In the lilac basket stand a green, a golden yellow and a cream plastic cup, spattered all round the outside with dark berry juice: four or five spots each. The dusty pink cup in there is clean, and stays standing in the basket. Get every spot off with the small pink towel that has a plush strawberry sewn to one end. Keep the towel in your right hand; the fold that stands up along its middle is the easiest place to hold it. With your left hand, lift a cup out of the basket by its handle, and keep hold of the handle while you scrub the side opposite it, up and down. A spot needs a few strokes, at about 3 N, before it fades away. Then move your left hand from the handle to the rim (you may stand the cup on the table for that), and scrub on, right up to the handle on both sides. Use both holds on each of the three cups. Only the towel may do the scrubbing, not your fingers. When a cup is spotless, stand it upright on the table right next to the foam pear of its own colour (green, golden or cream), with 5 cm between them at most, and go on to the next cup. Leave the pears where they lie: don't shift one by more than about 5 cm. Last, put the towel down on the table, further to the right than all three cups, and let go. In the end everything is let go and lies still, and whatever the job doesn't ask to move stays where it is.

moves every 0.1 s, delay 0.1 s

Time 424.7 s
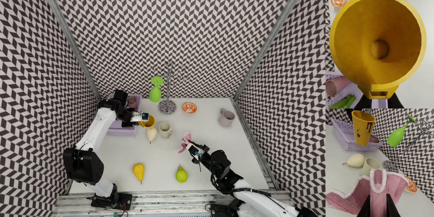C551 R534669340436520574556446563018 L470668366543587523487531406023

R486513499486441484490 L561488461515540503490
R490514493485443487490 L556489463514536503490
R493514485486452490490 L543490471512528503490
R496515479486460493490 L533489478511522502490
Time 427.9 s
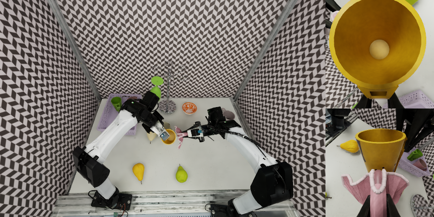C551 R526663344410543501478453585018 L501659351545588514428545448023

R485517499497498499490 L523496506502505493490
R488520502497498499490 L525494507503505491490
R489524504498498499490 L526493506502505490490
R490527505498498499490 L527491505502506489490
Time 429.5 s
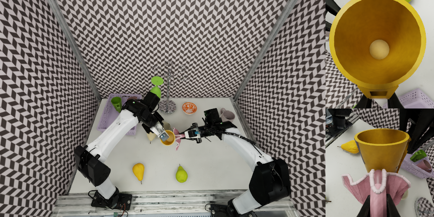C551 R524666344410543499477454586018 L500661351543589513425543449023

R490516503 L527488505503504488490
R490522506 L527487505503504488490
R491527507 L528487505503505487490
R492530508 L530486504502506486490
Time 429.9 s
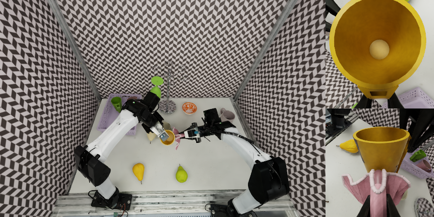C551 R524668345409542499477453585018 L500661352541590514425543449023

R494533508498499498490 L532485503502506485490
R495535508497499497490 L533484503502507484490
R501514500498501496490 L520492499499505491490
R506494492499503495490 L506500496497503498490
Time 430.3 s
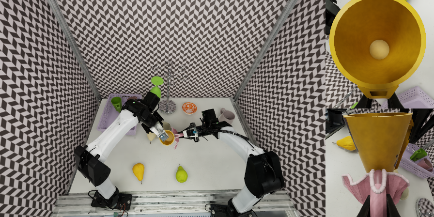C551 R523673348409541499478454586018 L499661352541590514425542449023

R504480485499502495490 L508499497498503497490
R501471481500501496490 L510498498498503497490
R495479485500499498490 L517494501500503493490
R489491491500498499490 L524490504502503490490
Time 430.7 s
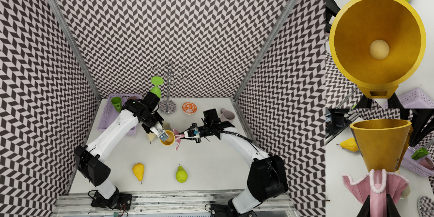C551 R524668345410543499477455587018 L500661351542590513425543449023

R490504497 L525490505502503490490
R490509499 L526489505503504489490
R490515502 L527488506503504488490
R490521505 L527488506503504488490
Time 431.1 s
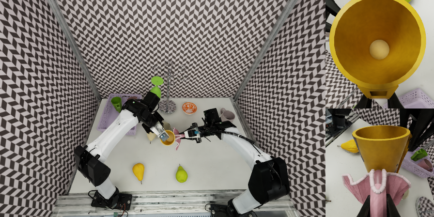C551 R524667344410543499477455586018 L500660351543589513425543450023

R491526507 L528487505503505487490
R492531508 L530486504502505487490
R493534508498498498490 L532485503502506485490
R495535507498499498490 L533485503502506484490
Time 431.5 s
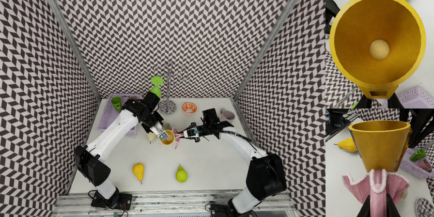C551 R523670347409542499477453585018 L499661352541590515425542449023

R509516502498501496490 L518493499499504492490
R522496497499503495490 L503503495496502500490
R527489490500509497490 L498506492494493493490
R529484486502514500490 L494510490492483487490
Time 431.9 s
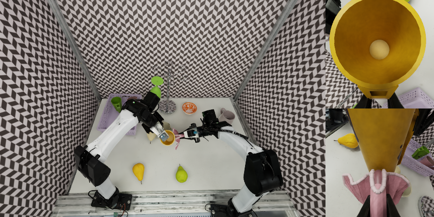C551 R526674348410543499478456587018 L500661351542590513425543449023

R522483480504518503490 L492512487490475481490
R513486482504521504490 L495504490491470477490
R506491494503516503490 L503496499495478480490
R503493506503511502490 L509493505497487486490
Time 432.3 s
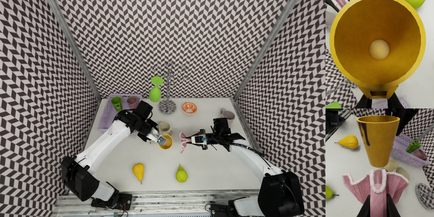C551 R533671340409540513492454589018 L495666345550585516445545430023

R501494514503507501490 L511493509499495491490
R501499510501505500490 L508498506499498494490
R500502506501504499490 L506500504499499496490
R500503505500503499490 L505501503
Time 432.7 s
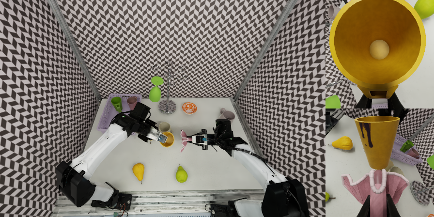C551 R534669341409538519498452588018 L496664346555581520455549425023

R501503504500503499490 L504502502
R500501502 L502503501
L501504500
L500504500
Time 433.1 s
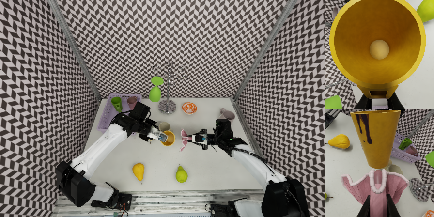C551 R534670342410539522501452588018 L497664347557579520457550425023

L500504500
R499499499 L500502500
R499499499
R499499499
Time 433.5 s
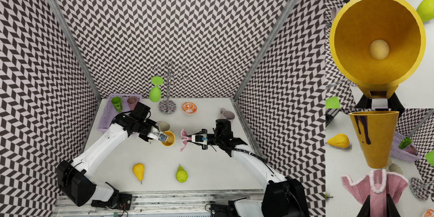C551 R534670343411539522501452588018 L497665347557580520456550425023

R499499499
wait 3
R495491491501502501490 L499502498498495497490
R489484482501506502490 L497504495496490493490
R485477478502509503490 L497505492495485490490
R484471482502513504490 L497498492496482487490
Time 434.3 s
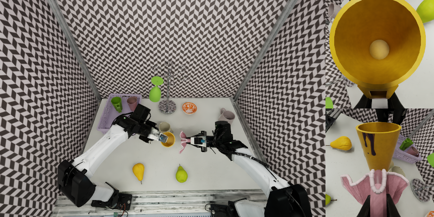C551 R531668338410538522502452588018 L497669345557580519461546421023

R485481498501512503490 L501488497499486488490
R485493509499510502490 L503485502501491491490
R486502514498507502490 L510483502502498491490
R486504513499503502490 L515484497502503491490
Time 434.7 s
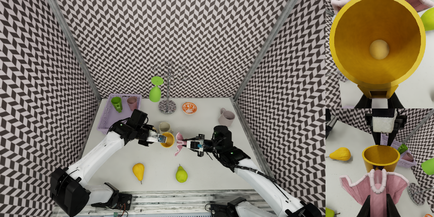C551 R525661333411535528508450586018 L496669344560576523475546415023

R491506513 L515484496502504491490
R495509513 L514485495502504492490
R497514513 L515484494503506492490
R499518514 L517484493503507491490
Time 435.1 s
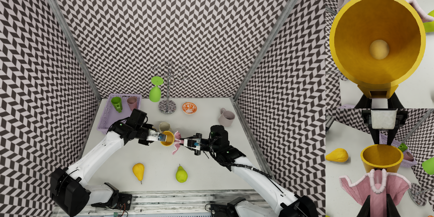C551 R523663335411534529510451586018 L495669345560576525478546414023

R500521515 L519482491502508490490
R501524516 L521481490502508489490
R503527517 L522480489502509488490
R504530517500502498490 L523479488502510488490
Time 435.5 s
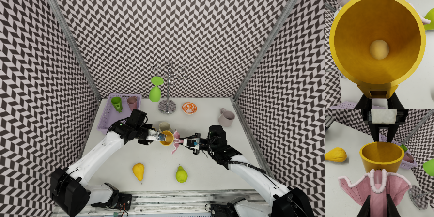C551 R522666337409531528509450586018 L494669346558577526479546414023

R507513508499505497490 L516483492502507491490
R510496499497507495490 L508487495503504495490
R507482490497506496490 L509486496503504495490
R502471486499504498490 L508487497503504495490
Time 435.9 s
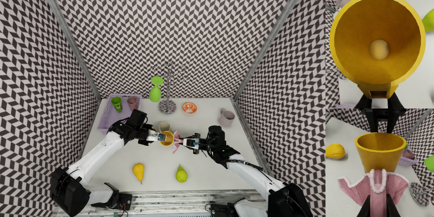C551 R524669338411533530510451587018 L495669345560576525478545414023

R496477494501502499490 L511485496504505494490
R494490502500501500490 L514483495504506493490
R497504508 L514483495504506493490
R497508511500500500490 L515482495504506492490
